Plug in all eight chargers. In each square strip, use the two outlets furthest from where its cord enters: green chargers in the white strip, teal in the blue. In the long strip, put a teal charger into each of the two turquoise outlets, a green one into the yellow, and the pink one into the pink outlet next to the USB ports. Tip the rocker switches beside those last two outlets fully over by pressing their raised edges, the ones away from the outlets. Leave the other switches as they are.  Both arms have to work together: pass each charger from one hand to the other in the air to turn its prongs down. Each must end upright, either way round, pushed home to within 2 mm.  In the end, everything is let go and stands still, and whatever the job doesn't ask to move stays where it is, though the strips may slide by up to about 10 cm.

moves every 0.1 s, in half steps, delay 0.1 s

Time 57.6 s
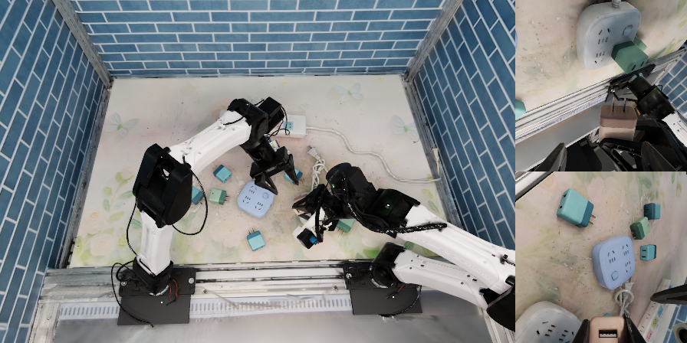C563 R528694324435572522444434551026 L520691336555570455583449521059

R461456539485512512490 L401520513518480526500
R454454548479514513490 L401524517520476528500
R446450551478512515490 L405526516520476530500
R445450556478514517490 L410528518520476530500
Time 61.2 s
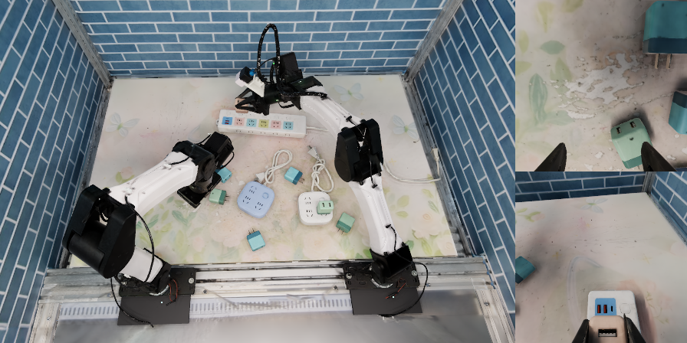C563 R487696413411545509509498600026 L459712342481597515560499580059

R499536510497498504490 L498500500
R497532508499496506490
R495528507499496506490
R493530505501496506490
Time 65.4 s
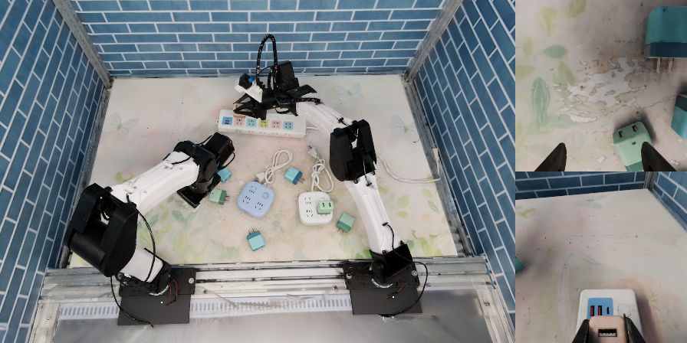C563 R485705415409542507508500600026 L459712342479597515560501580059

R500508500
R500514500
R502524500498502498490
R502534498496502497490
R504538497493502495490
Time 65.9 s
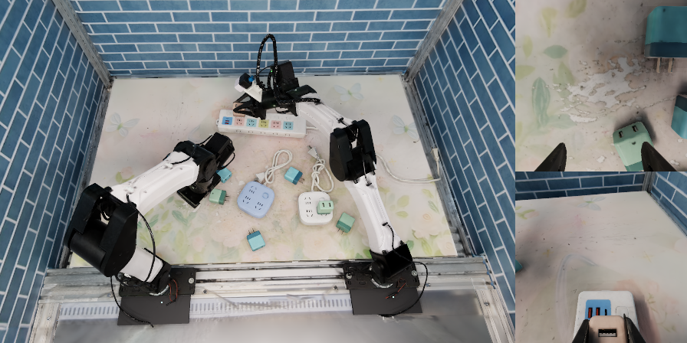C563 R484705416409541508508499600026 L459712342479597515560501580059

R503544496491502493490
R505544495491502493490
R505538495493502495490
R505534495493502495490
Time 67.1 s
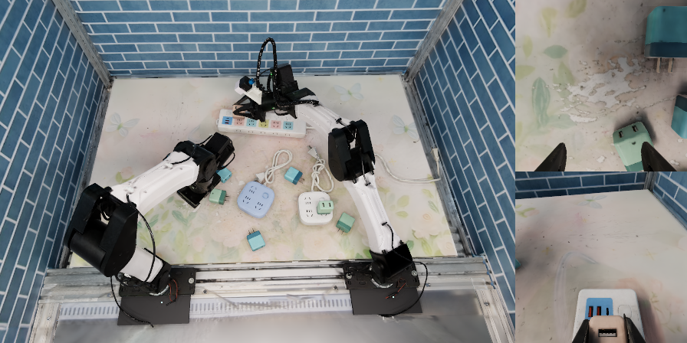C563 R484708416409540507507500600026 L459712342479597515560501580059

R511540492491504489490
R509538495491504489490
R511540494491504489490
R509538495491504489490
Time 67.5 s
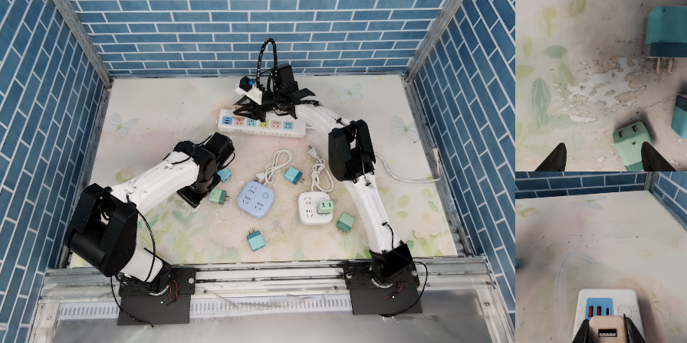C563 R484708416408539507507499600026 L459712342479597515560501580059

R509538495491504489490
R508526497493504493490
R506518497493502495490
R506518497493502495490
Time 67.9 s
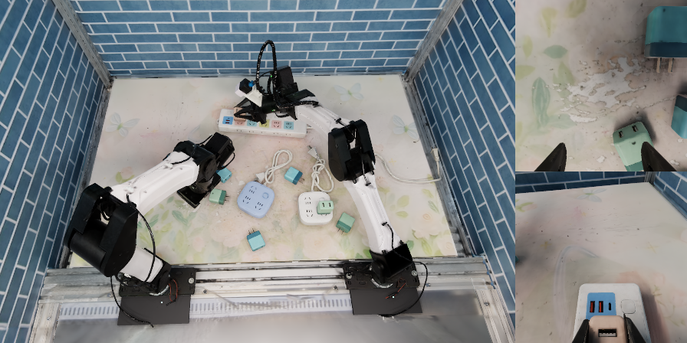C563 R485710415410542507508500600026 L459712342479597515560501580059

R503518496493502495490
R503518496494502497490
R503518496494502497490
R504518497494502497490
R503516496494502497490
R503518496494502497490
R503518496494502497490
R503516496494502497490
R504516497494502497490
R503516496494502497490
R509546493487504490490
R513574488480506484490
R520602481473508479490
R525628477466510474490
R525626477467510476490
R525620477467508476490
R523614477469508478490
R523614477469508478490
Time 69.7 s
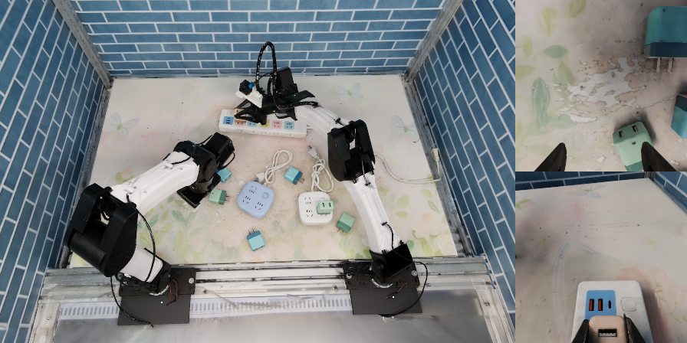C563 R485712415410543508509501600026 L459712342479597515560501580059

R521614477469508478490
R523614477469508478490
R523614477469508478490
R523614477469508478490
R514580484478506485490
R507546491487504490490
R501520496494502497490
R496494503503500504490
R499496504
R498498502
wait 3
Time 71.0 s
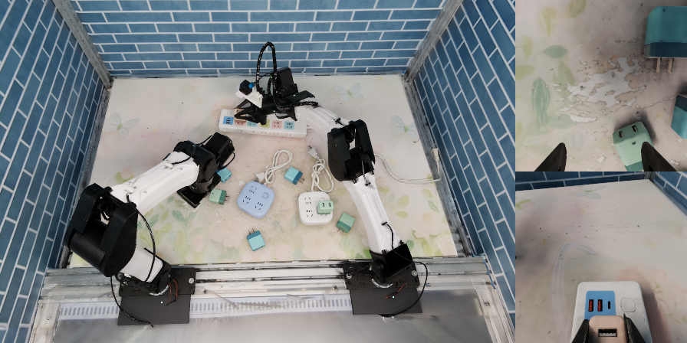C563 R485712415410543508509501600026 L459712342479597515560501580059

R495468505507498507490 L495500523
R491438507514496512490 L490500546
R487408510522494517490 L488502564
R485406508522494517490 L487510552
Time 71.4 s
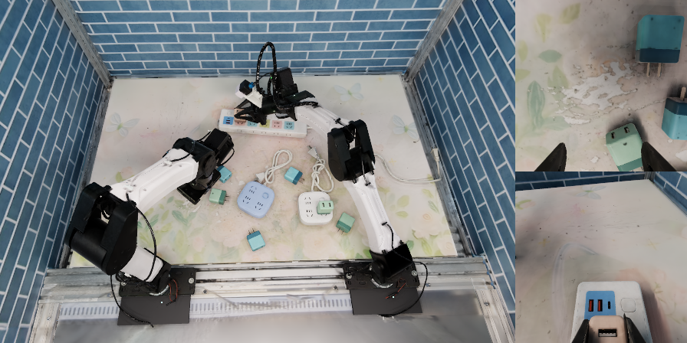C563 R485712415410543508509501600026 L459711346480597516559499580059

R485378508527494519522 L488514548496506503500
R487348508531494522522 L488512550496508501500
R489350508531494522520 L492510543498506500500
R487346508531492524500 L495512525
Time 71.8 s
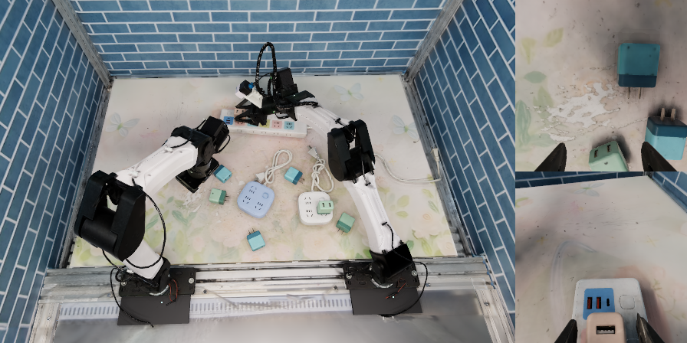C563 R485713416411544508510501600047 L457711354480597516560499580059

R485346506533492524500 L499514508
R485344506534492526500 L498514502496504501500
R483344506534492526500 L498514502
R485344506534490526500 L498514502
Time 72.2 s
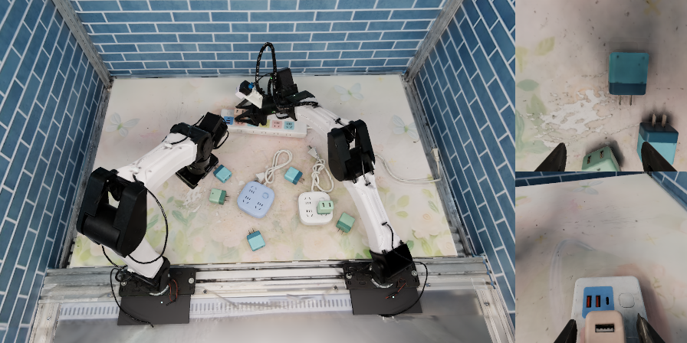C563 R486713416411544509510501599047 L457711356480597517561498580059

R485350506532490526500 L498512500
R486346504533490524500 L494510517
R490358501529494520500 L494504529
R494388497522496515500 L493500537
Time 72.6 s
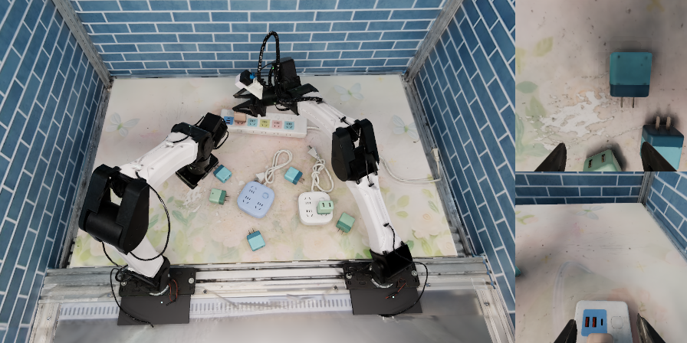C563 R484697416407536511508491599047 L456713357480597515561501579059

R497420496515498510500 L497496537
R500448498511498507500 L498496529
R500464498509500505500 L499498522
R498468500507500505500 L500498516
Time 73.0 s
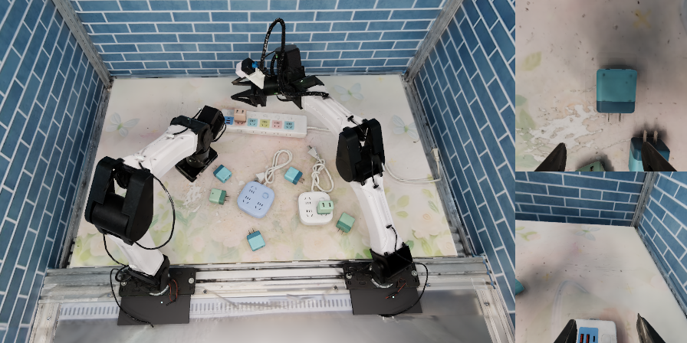C563 R484685416406531512507484598047 L455713362480597515561500579059

R500466500509500505500 L500498514500502500500
R500466500509500505500 L498496516
R500466500509500505500 L498496516
R500468500509500505500 L496498517
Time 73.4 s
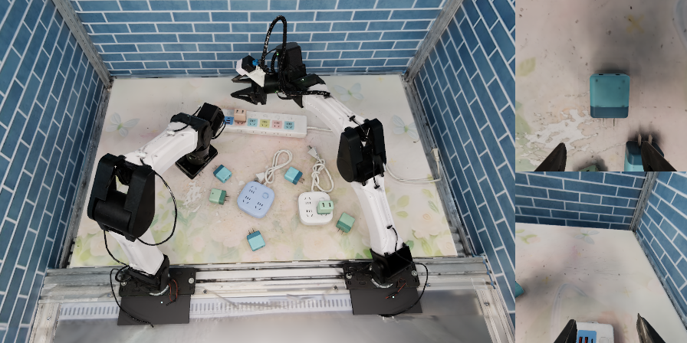C563 R484682416405530513508482598047 L455713364480597515562500579059

R500470500506500503500 L498498514
R498476500506500503500 L499498508
R498482500 L499498506
R498482500
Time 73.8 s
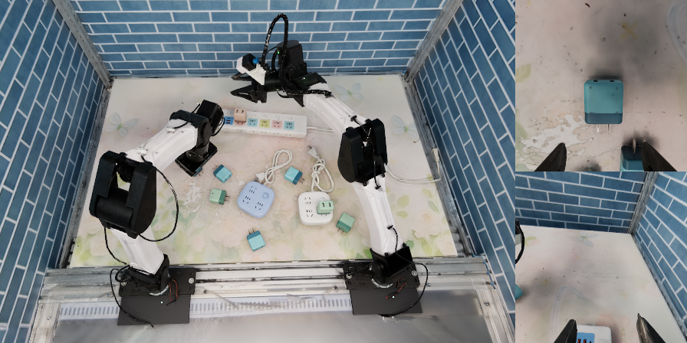C563 R484680416405529513508481598047 L455713366480597515562500578059

R498484500
R498484500
R498484500
R498484500
R498488500
R498494500
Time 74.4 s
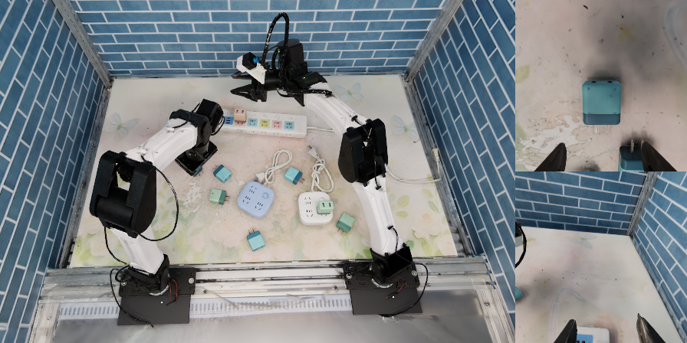C563 R484678416405528514508479598047 L455713367481597516562500578059

hold
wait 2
L496520501
L492538503
L492538501
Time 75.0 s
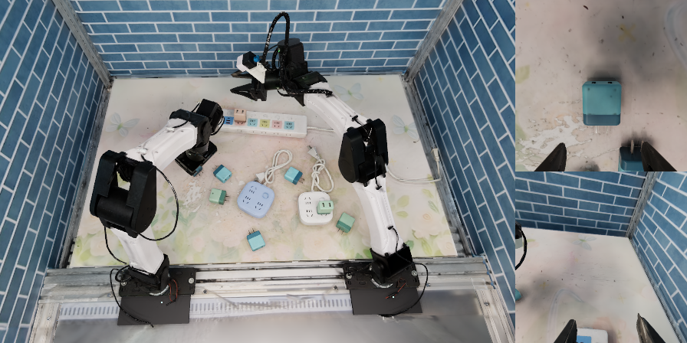C563 R484677416405527514508478597047 L455713367481597516562499579059

L492546499
L492542499
L492540499
L494536499
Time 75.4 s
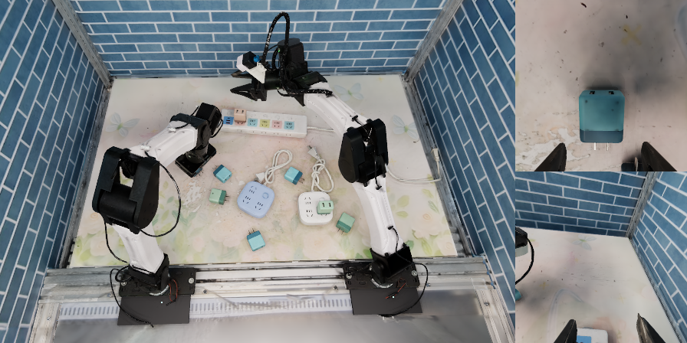C563 R484677416405527514508478597047 L453718368480597515561500579059

L496532499
L496530499
L494530497
L493528495
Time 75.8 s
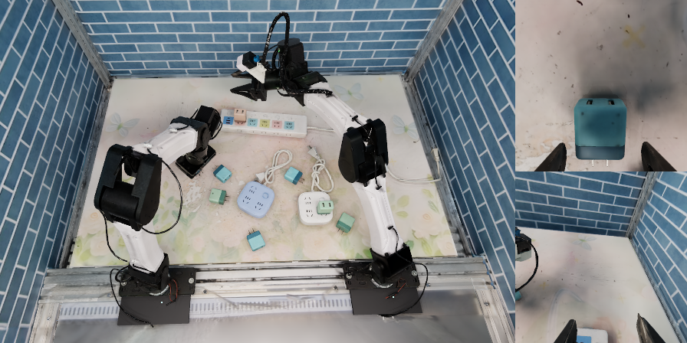C563 R484677416405527514508479597047 L453722369481597516561499579059

L495526495
L497524492
L497520492
L497516490
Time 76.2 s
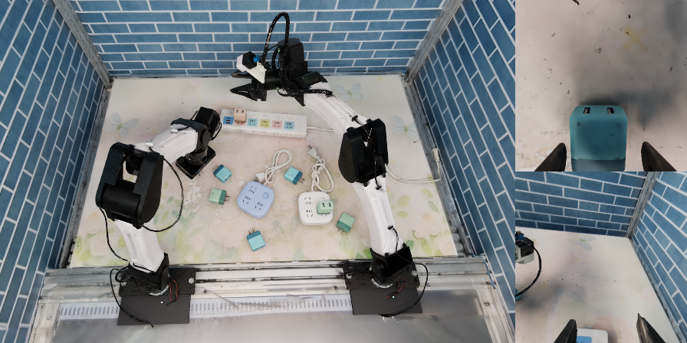C563 R484677416405527514508479597047 L452724369481597516562499579059

L496514488
L496514488
L496514488
L497510490
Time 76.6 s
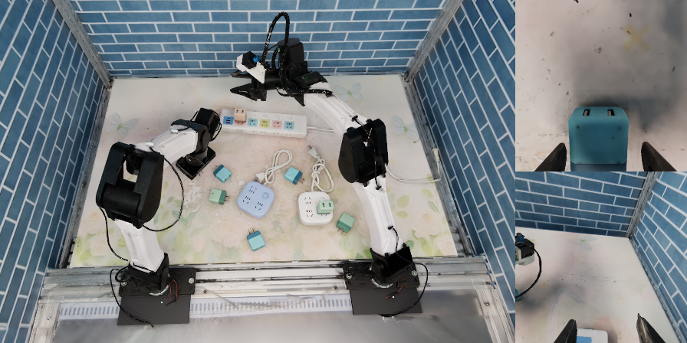C563 R484677416405527514508478597047 L452725369481597516562499579059

L497504496
L500502498
hold
hold
L500500498500502500460
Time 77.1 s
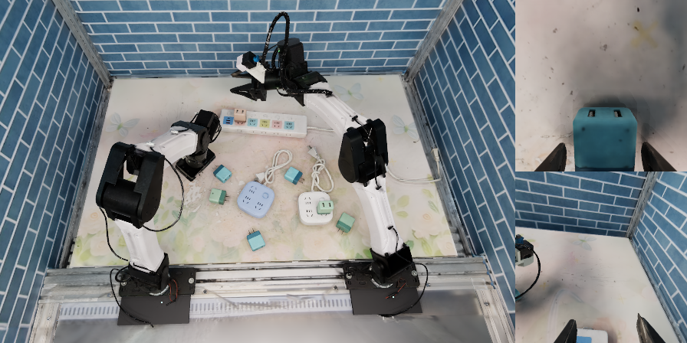C563 R484677416405527514508478597047 L452726368480597515562500579059

L500500498500502500460
L500500500500502500460
L500500500500500500461
L500500500500500500461
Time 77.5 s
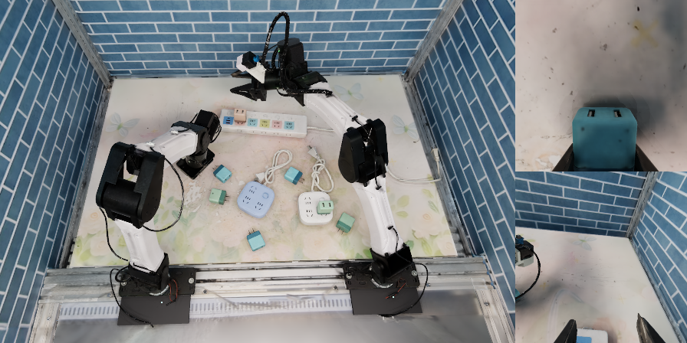C563 R484677416405527514508478597047 L452726368480597515562500578040

L500500500500500500461
R502506484487500494500 L500472502508500499490
R502510467474500489500 L501444504514500496490
R502514451466500484500 L509422505524504495490
R502508441461500483500 L517404508532508496490
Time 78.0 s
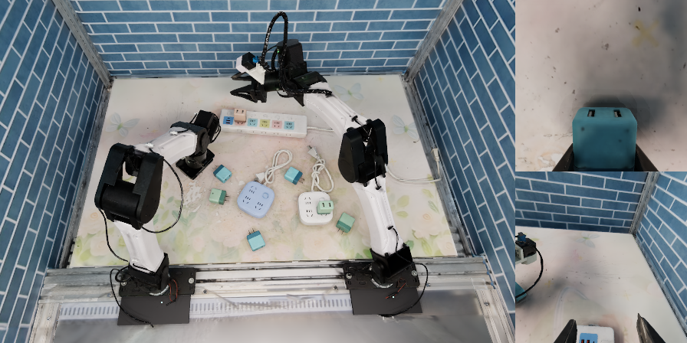C563 R484679414406531512507485599047 L452724368481597517562499578040

R506500435459500481500 L529414508538516499490
R510500434459500481500 L537432507541524505490
R512506436457500479500 L544446510546528510490
R512512436455500480500 L545446518550530512490
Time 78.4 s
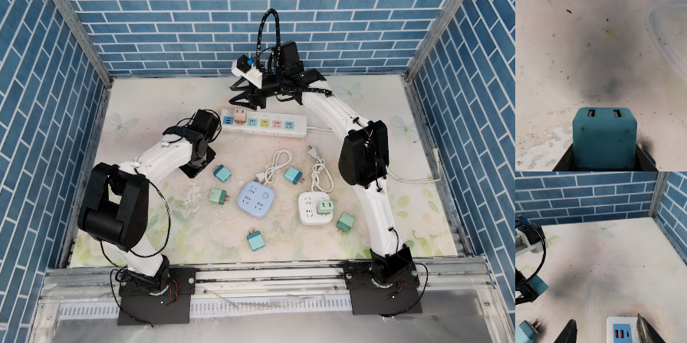C563 R483680405408540504506502600047 L456715366485594532569487571040

R512512434455500478500 L544438529556530511490
R511516432453500478500 L545432536560528510490
R511516432453500478500 L547428538562528510490
R511524432452500476500 L549426538562528510490
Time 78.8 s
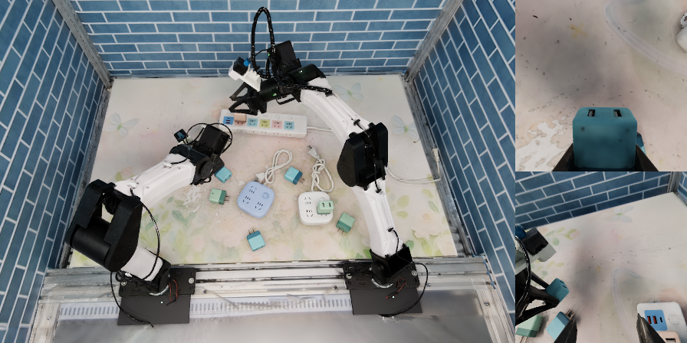C563 R484680397412547496507521598047 L462712365488585551581479555040

R513530432450500476500 L551422536562528508490
R513536432450500474500 L551418536563528506490
R512546436448500475500 L551416534563526504490
R511550442452500476500 L547416532559524504490
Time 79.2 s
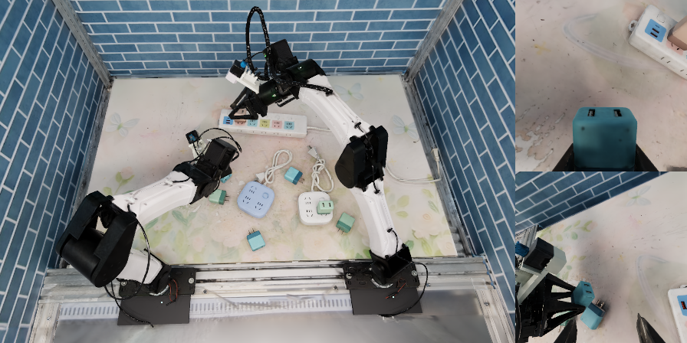C563 R484678388416553487509537593047 L469709366495572569590474534040

R508556453457500479500 L541418533553520501490
R509564461459500479500 L536420532548516498490
R506558467465500482500 L532424526544512496490
R504552471470500486500 L531428522540510495490
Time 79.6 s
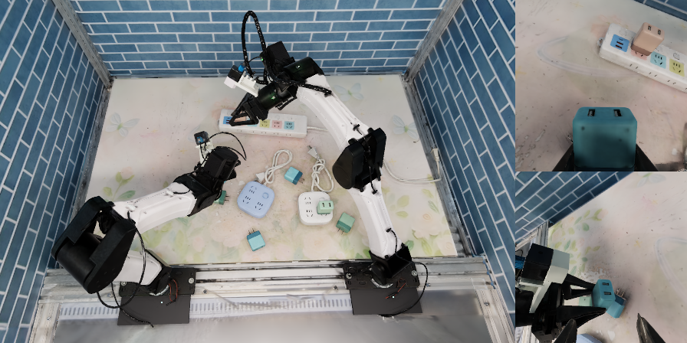C563 R485679382420556480512549587047 L474706367501560580595474518040

R504548471472498488500 L531430520538510495490
R503546475474498489500 L525432519533506494490
R505544475474498489500 L522436517531506494490
R503544475474498489500 L524436515531506494490
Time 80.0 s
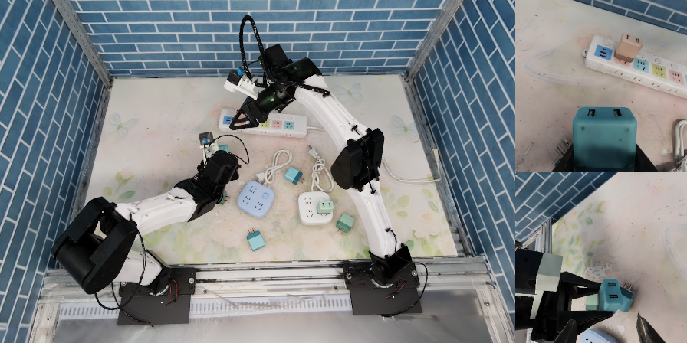C563 R486680380421557477515554583047 L477703368506553585596474510040

R501542480477498491500 L520440514527504492490
R500540484481498492500 L516444512523502491490
R500538486483496494500 L512446513521500491490
R500538488485496494500 L509450511519498491490
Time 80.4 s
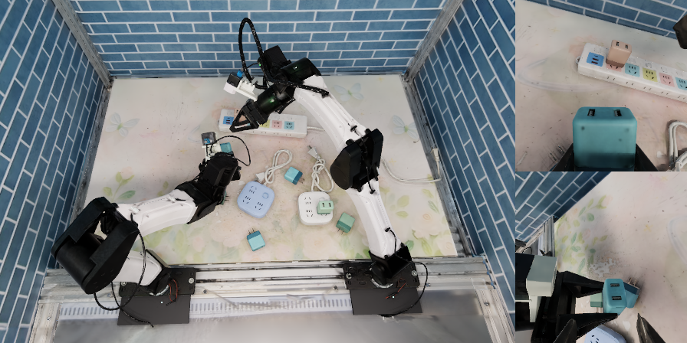C563 R486681378423558475516557581047 L478702368508548587597475505040

R499538490485496494500 L509452511517498490490
R499538490485496496500 L509454511517498490490
R499534490487498496500 L509458509515498490490
R501520490492498497500 L507468507511498492490
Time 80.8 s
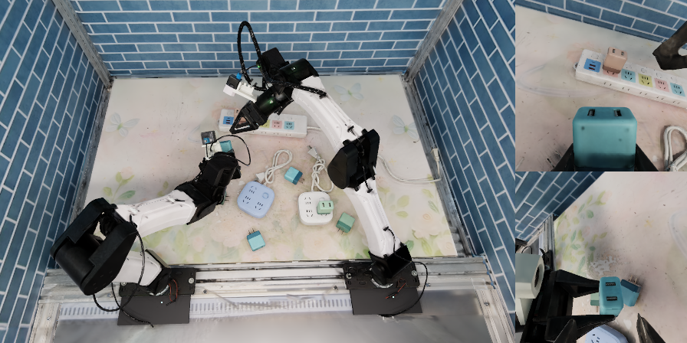C563 R486684378424559472517559579047 L479699369509544589596473504040

R501508492 L503482504506500497490
R499496496 L503492504
hold
R500496500
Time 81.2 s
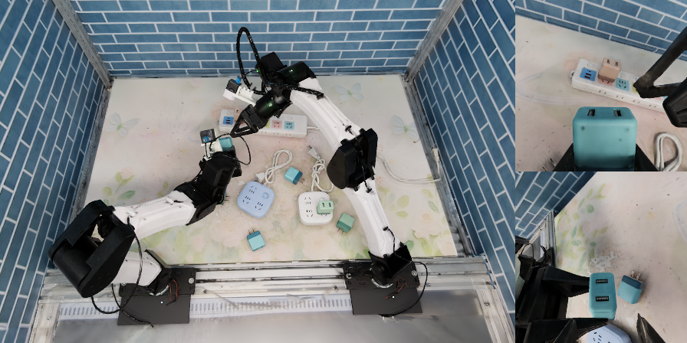C563 R486686377425559470517562577047 L479696370509541591596471503040

hold
hold
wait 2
R500496502
R500496502
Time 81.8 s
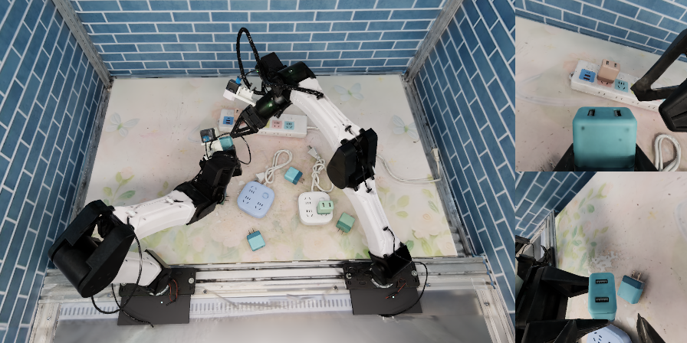C563 R486686377425558470517562577047 L480695370510540591595470503040

R500496502 L500504498
R500496502 L500504498
R492500497 L500504498
R483506492503500504500 L500504498
R474512489
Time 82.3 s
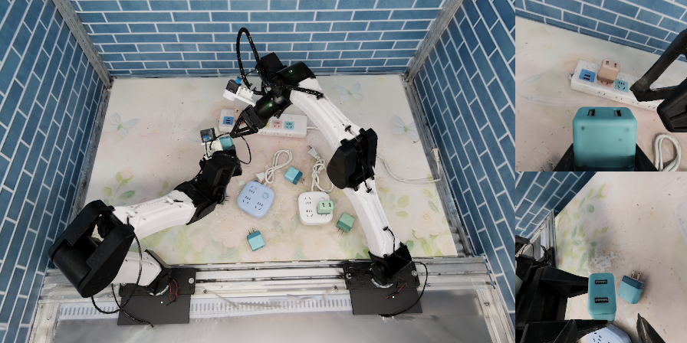C563 R486687376425558469517562576047 L480695370509541591596471503040

R468502486505500505500
R473478495509502507500
R476474501509504507500
R480476503507504505500
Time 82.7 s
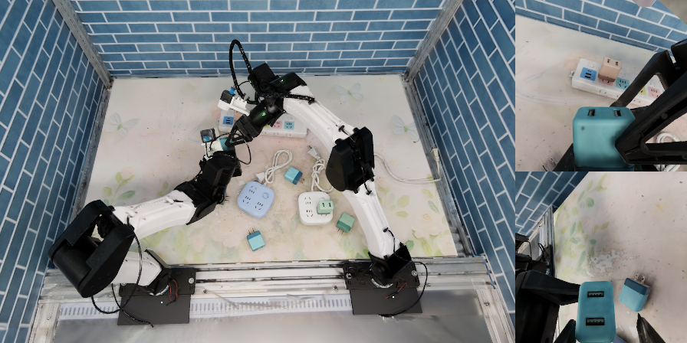C563 R482693373426558467516564575047 L479696370509541591596471503040

R484480502507504505500
R486484500506504503500
R486488498504504501500
R484484500506504503500
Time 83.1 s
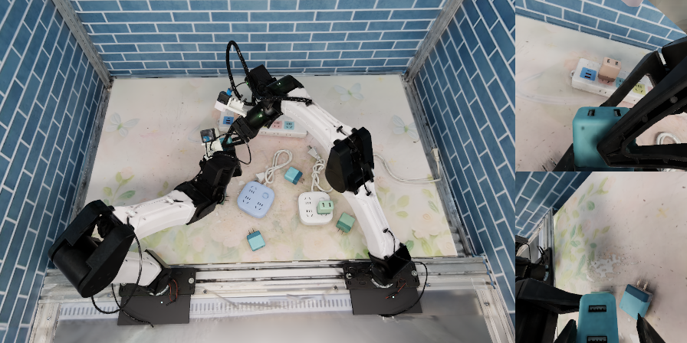C563 R479694373425557467516563576047 L480696370509542590596471503040

R486482500506504501500
R490484499506504501500
R492484499
R494484501
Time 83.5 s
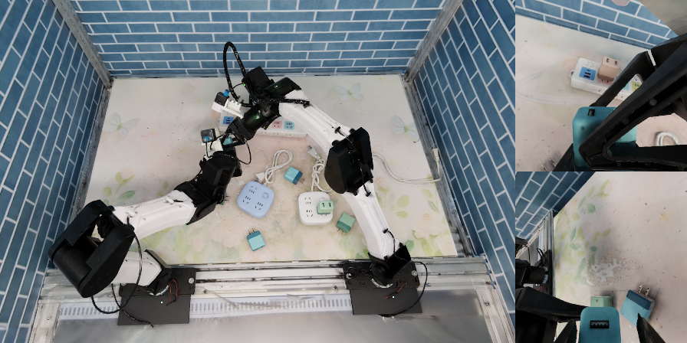C563 R477694373424557468515563576047 L480696370510542590596471503040

R496482501
R498482500
R500484500
R500484500
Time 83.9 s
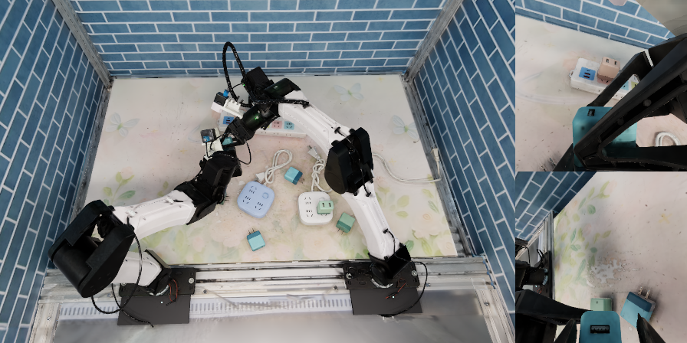C563 R477694373424556468515563576047 L480696370510541590596471503040

R500484500
R500484500
R500488500
R502492502 L498504498
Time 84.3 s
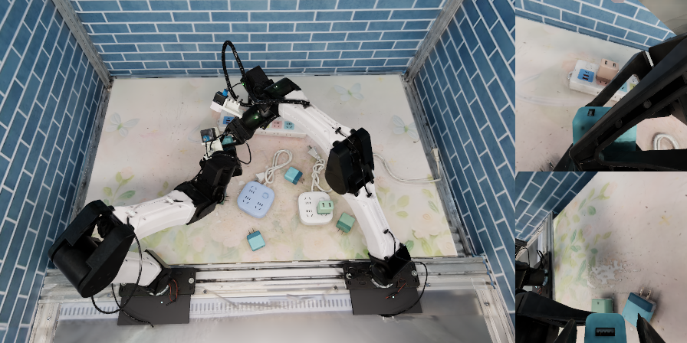C563 R476693372424557469515562577047 L480695370510540591595470503040

R503498504 L496504499
R503500506 L496504499
R503502504 L498504498
R503502504 L498504498
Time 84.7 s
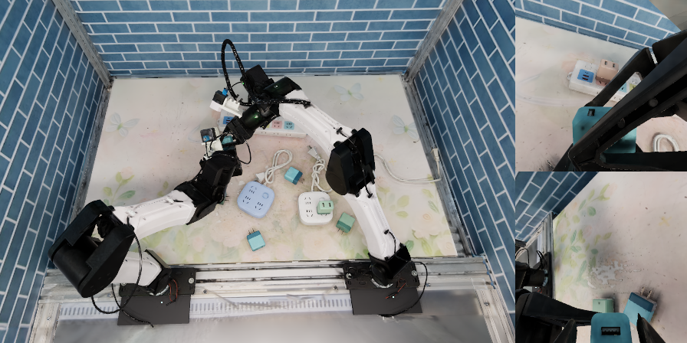C563 R476692372424558470516561577047 L480695370510540591595470503040

R503502504 L498506498
R501502504 L498504498
R501500504 L498504498
L498504498
L498504498
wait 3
R500500500500498500460
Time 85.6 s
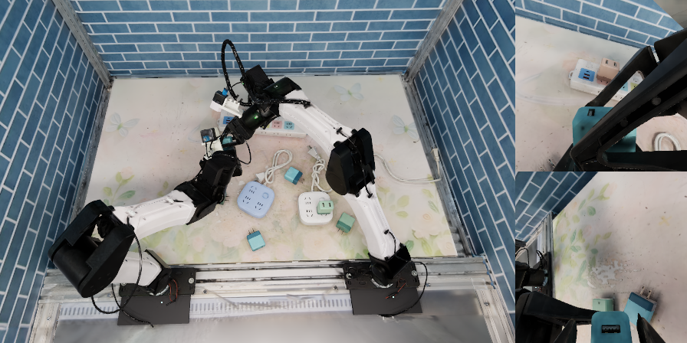C563 R476692372424558470516561577047 L480696370510541591596471503040

R500500502500498500460
R500500500500500500473
R497502496496498503476 L500504500
R497504496496498503476 L500506500
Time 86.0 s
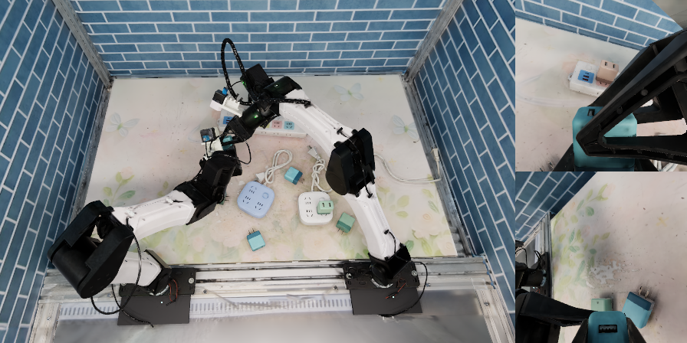C563 R477692373424559471517560578026 L480695370510540591595470503040

R497504496496498503476 L500506500
R497504496 L500506500498500500521
R497504496 L500506498498500500521
R497504496 L500506498498500500519
R498506500 L500504500
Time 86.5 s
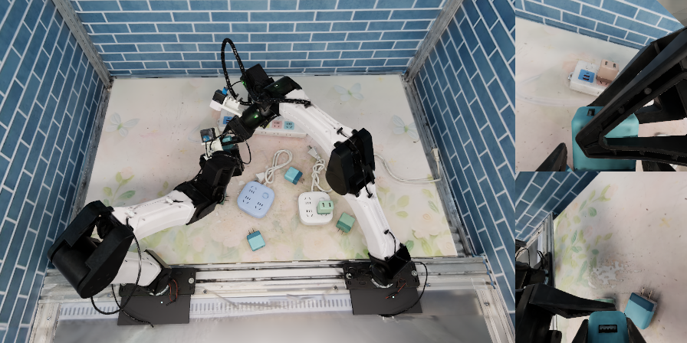C563 R476691372424557470516561578026 L480695370510541591596471503059

R500508502
R501510504
R499506506 L498492472
R499504508 L497480446
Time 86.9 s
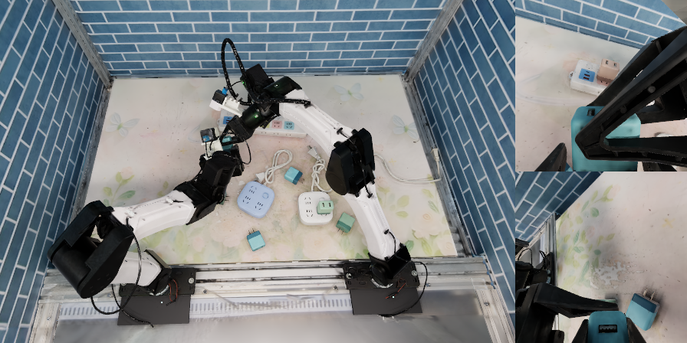C563 R476691372423557469515562577026 L480695370510541591596471503059

R501496510 L494478436499508504500
R506492511 L491476445497514510500
R510494513502502498490 L485498466491522521500
R514498516504502497490 L489520475486532530500
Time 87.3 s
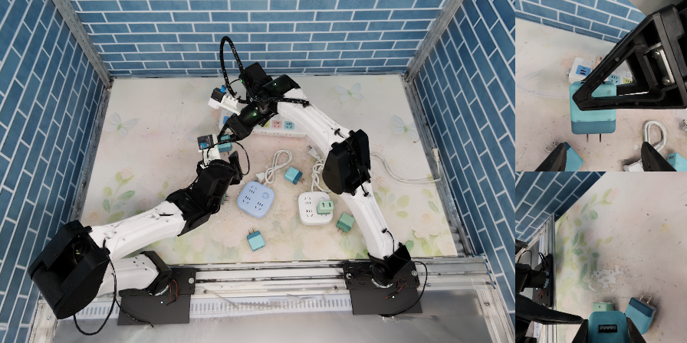C563 R475690374423556470514561578026 L480691361514540590596471499059

R516504518504502497490 L495530478482542535500
R517502520506502499490 L499532480483548537500
R520506530512502500490 L507526477483552537500
R525510537516502502490 L511522476484554534500
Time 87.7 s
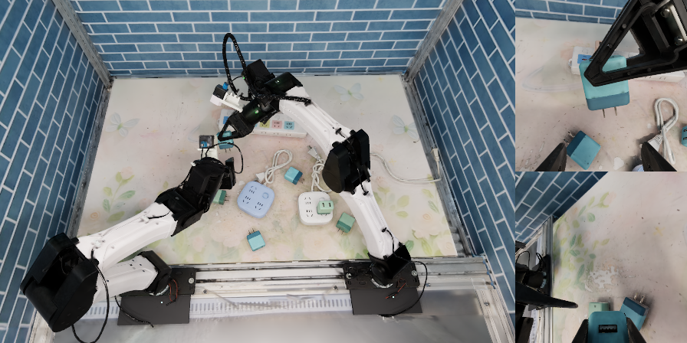C563 R476690376422556471514559579026 L477694359520550584598485486059

R530512544521502505490 L513518478484556534500
R533514548525502505490 L516506480486556530500
R533504552529502508490 L518498484489556528500
R532486556536502511490 L518496484489556528500
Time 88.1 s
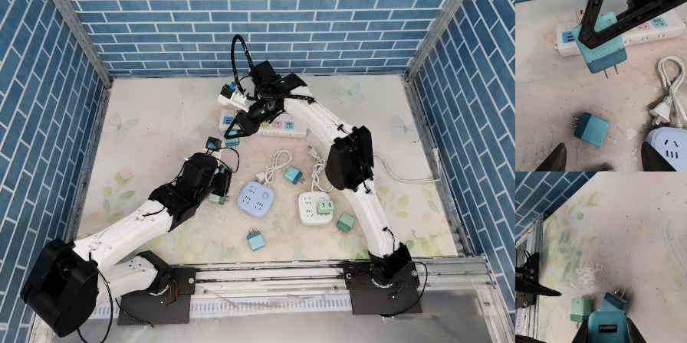C563 R481695382422557475514555582026 L476700356528563573594499465059

R532478556540502513490 L516502482488558530500
R532468558542502513490 L514506482486558530500
R532458558544502514490 L514510480486556530500
R532452560546502514490 L511510478486556530500
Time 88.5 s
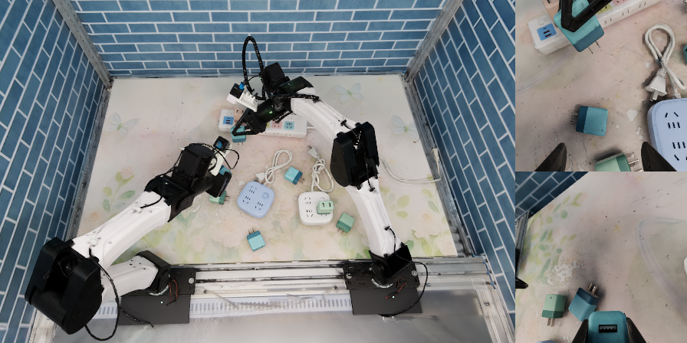C563 R485701389419556481512547588026 L476701355533572561583509445059

R534456558544502514490 L511510478486556528500
R532458560544500514490 L508508481486556528500
R532460558544500514490 L508508481486556528500
R532462558542500515490 L507508479485554526500
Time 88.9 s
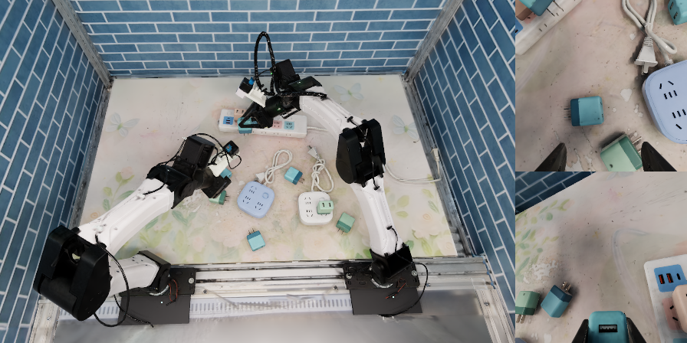C563 R490701398416554491510532594026 L476704353533582547566515426059

R531468554540500513490 L507510477485554526500
R531468554540500513490 L507510475485554526500
R527474549536500513490 L505510475483554526500
R522482542532500512490 L505508475483554526500
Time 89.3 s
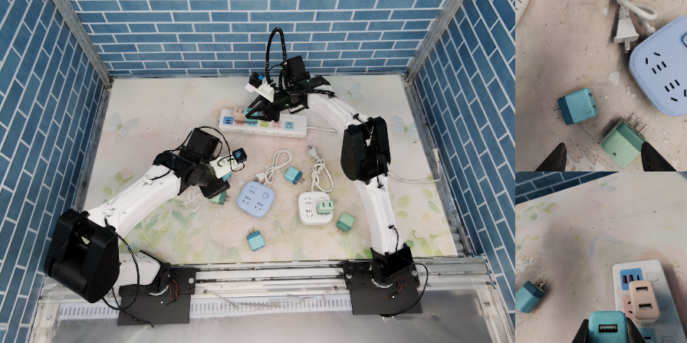C563 R495701407413550500509517598026 L476707350529590533545517412059

R519488538530500510490 L505510473483554526500
R517492536527500509490 L503510473483552526500
R512492527521500507490 L503506477486540518500
R507502519515500504490 L499506478486540520500
